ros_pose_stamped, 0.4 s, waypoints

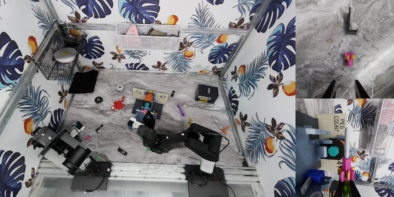R 287 8 145, 99 2 -16, 16 -3 99, 10. L 150 408 64, 40 -29 -87, -63 -78 -2, 28. Camera -144 17 936, 56 0 -83, 3 -100 2
right_pose: {position: {x: 0.2874, y: 0.0082, z: 0.1445}, orientation: {x: 0.540, y: 0.535, z: 0.472, w: 0.446}}
right_gripper: {position: 0.0102}
left_pose: {position: {x: 0.1500, y: 0.4078, z: 0.0643}, orientation: {x: 0.911, y: -0.324, z: 0.246, w: 0.074}}
left_gripper: {position: 0.0277}

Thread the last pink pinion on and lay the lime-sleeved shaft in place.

right_pose: {position: {x: 0.2874, y: 0.0085, z: 0.1454}, orientation: {x: 0.543, y: 0.534, z: 0.472, w: 0.445}}
right_gripper: {position: 0.0000}
left_pose: {position: {x: 0.1415, y: 0.4054, z: 0.0560}, orientation: {x: 0.914, y: -0.322, z: 0.231, w: 0.083}}
left_gripper: {position: 0.0283}
